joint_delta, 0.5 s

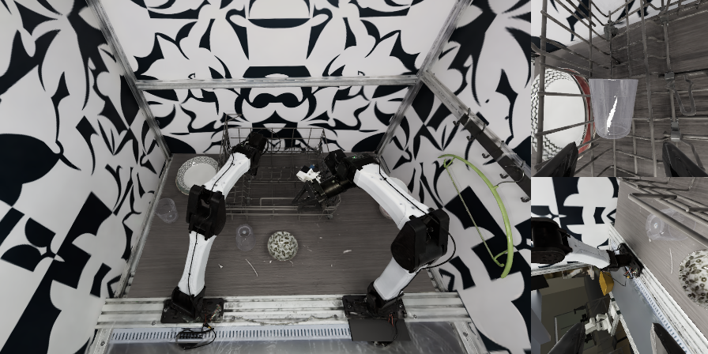R joints 21 99 91 -78 -65 4, 253 -51 266, -27 86 -43, 14 -40 -90, 50. L joints -22 132 124 -54 -33 -5, 531 165 152, 55 34 -76, -5 -90 -44, 70. Camera -129 63 888, 63 -1 -78, -2 -100 0

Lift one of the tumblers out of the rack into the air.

R500500497501502501501 L509524494515489526501
